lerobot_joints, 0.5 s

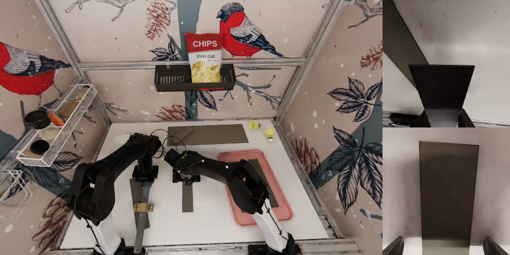R joints 52 129 101 -53 11 48, 321 38 18, 24 0 -97, 2 -100 0, 79. L joints -18 106 81 -81 0 -19, 261 217 86, -26 9 -96, 1 -100 -10, 27. Camera -62 18 811, 68 -1 -73, -2 -100 -1
{"right_j1.pos": 52.0, "right_j2.pos": 129.4, "right_j3.pos": 101.3, "right_j4.pos": -52.6, "right_j5.pos": 11.1, "right_j6.pos": 48.2, "right_grip.pos": 89, "left_j1.pos": -18.3, "left_j2.pos": 106.3, "left_j3.pos": 81.4, "left_j4.pos": -80.9, "left_j5.pos": 0.4, "left_j6.pos": -19.2, "left_grip.pos": 30}

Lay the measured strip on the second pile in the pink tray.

{"right_j1.pos": 51.9, "right_j2.pos": 129.6, "right_j3.pos": 100.9, "right_j4.pos": -52.5, "right_j5.pos": 11.9, "right_j6.pos": 48.8, "right_grip.pos": 90, "left_j1.pos": -18.3, "left_j2.pos": 106.3, "left_j3.pos": 81.4, "left_j4.pos": -80.9, "left_j5.pos": 0.4, "left_j6.pos": -19.2, "left_grip.pos": 14}
